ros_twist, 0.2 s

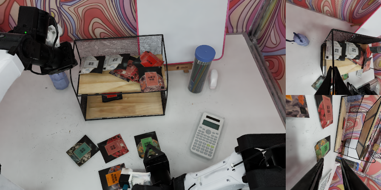R 163 -41 56, 91 18 -37, 36 10 93, 41. L 394 182 241, 51 -32 -80, 0 -93 37, 4. Camera -120 -1 790, 57 -3 -82, -6 -100 -1

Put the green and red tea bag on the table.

right_twist: {linear: {x: -0.023, y: 0.103, z: 0.088}, angular: {x: 0.01, y: 0.08, z: 0.48}}
right_gripper: {position: 0.042}
left_twist: {linear: {x: 0.000, y: 0.000, z: 0.000}, angular: {x: 0.00, y: 0.00, z: 0.00}}
left_gripper: {position: 0.000}
